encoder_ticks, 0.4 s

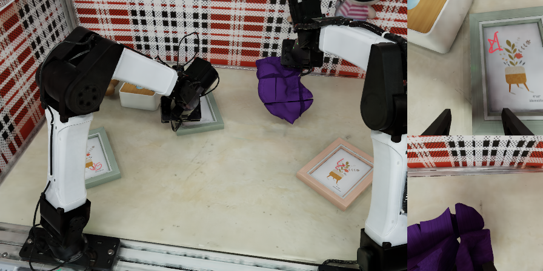R joints 20 116 100 -32 13 13, 533 -159 185, 70 1 -71, 1 -100 1, 13. L joints -32 110 68 -24 -32 -41, 411 154 61, 58 26 -77, 31 -95 -9, 52. Camera -307 -22 694, 71 10 -70, 14 -99 0
2277,3365,3191,1688,2195,2198,13,1689,3298,2825,1780,1683,1581,52

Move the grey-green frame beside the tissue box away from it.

2277,3365,3191,1688,2195,2198,0,1696,3281,2823,1806,1689,1557,53
